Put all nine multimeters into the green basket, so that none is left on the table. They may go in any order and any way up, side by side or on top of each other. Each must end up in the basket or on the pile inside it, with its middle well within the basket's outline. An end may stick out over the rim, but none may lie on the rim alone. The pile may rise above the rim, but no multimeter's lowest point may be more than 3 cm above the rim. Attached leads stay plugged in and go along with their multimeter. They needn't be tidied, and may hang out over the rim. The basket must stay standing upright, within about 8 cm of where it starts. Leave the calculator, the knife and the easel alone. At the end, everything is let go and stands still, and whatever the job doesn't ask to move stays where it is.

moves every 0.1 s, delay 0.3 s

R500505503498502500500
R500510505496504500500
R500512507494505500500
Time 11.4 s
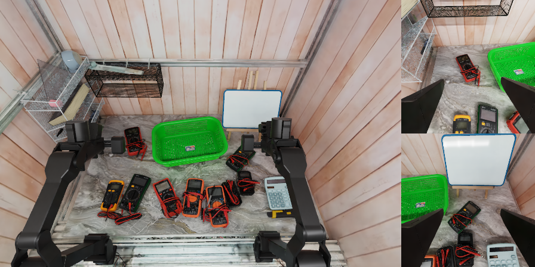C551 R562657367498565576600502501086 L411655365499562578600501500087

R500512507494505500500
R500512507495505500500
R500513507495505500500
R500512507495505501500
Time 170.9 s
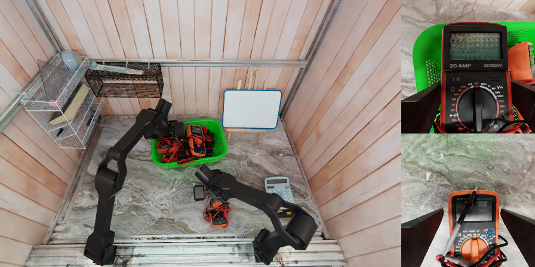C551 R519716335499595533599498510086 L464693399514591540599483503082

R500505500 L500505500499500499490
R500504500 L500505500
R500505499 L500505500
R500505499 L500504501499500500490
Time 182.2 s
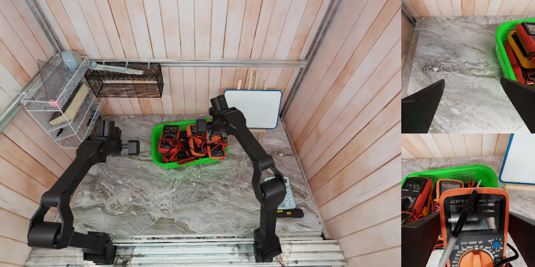C551 R517675396480582554598516512076 L415683374498580560600501502086

R500496514
R500497509
R499497508501500501490
R499497509
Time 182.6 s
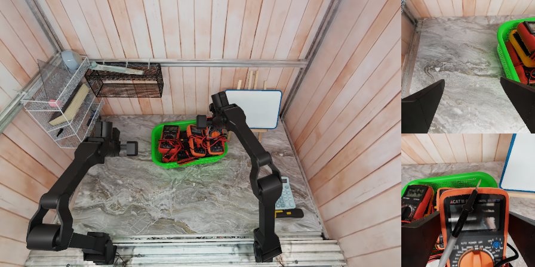C551 R516674401478581555598518513076 L414683374498580561600501502086

R499497509501500501490
R500497508
R500498508501500501490
R499498506
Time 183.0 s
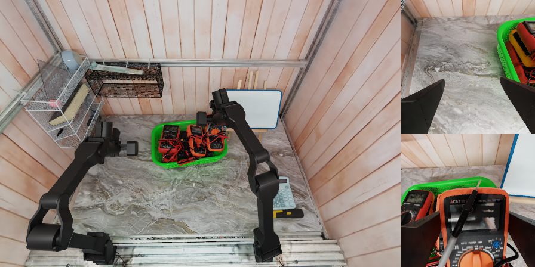C551 R516673405477580556597519513076 L414683374498580561600501502086

R500499504
R500498504501500501490
R500499504
R499499505
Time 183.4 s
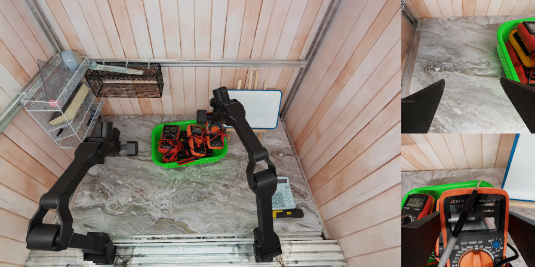C551 R516673407477579556597519513076 L414683374498579561600501502086

R499500504
R499500504501500501490
R499500504
R500501505
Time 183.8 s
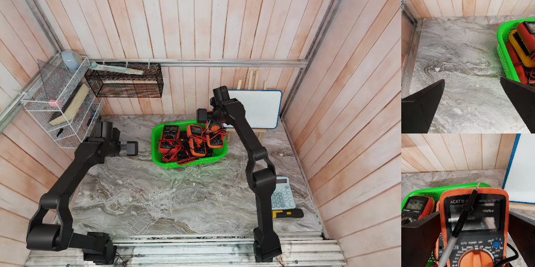C551 R516673409476579557597520513076 L414683374498579561600501502086

R500501504
R500501504501500500490
R500501504
R500500504
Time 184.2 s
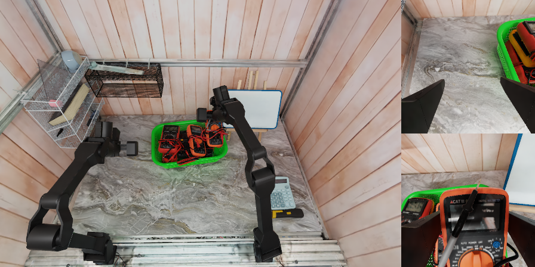C551 R516673411476578557597520513076 L414683374498579561600501502086

R500500504501500501490
R500500504
R499502504
R500501504
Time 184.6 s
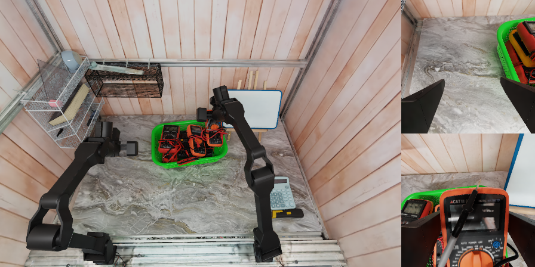C551 R516674412476578558597521513076 L414683374498579561600501502086

R500500503
hold
R499498500
hold
